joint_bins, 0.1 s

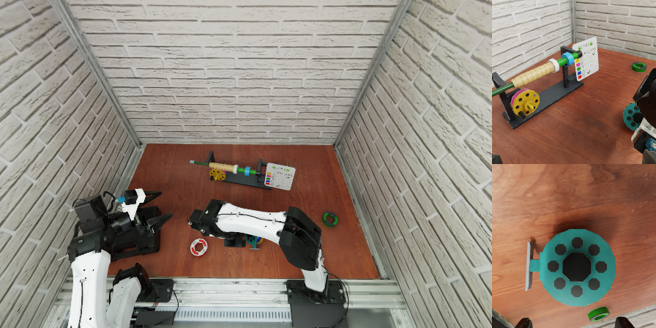R joints 68 111 89 -84 22 -15, 172 -47 122, 25 -37 -89, 96 -1 27, 56. L joints 23 39 37 -38 75 39, 204 213 277, 57 -81 -17, -82 -57 -2, 92. Camera -112 -58 881, 63 0 -78, 1 -100 0

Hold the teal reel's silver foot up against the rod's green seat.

128 128 128 128 128 128 155 128 128 128 128 128 128 255
